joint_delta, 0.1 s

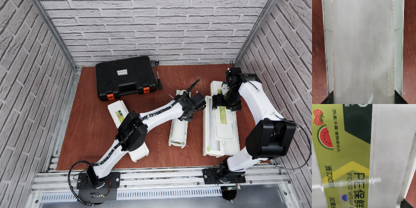R joints -3 93 81 -75 0 5, 303 -322 146, 6 -1 -100, -14 -99 0, 88. L joints -59 136 123 -61 -17 -43, 313 -120 68, 37 -7 -93, -23 -97 -2, 64. Camera -98 44 878, 51 -3 -86, -4 -100 1

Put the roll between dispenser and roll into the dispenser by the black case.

R500500500500500500459 L497485454538493493459
